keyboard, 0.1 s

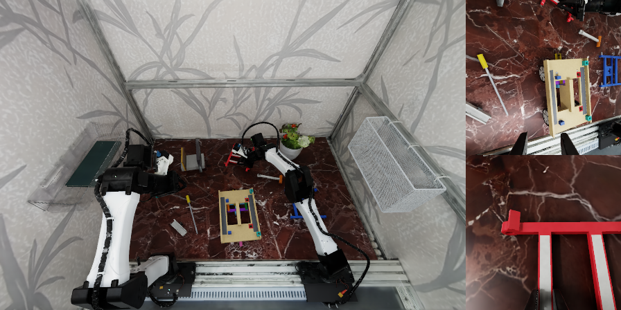R 26 871 665, -68 71 19, 30 3 95, 11. L -195 588 345, 42 82 39, 89 -46 0, 27. Camera 888, -1 77 64, 100 1 0

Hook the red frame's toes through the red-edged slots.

R> d1 r16 s2 k1 e1 j1 x11
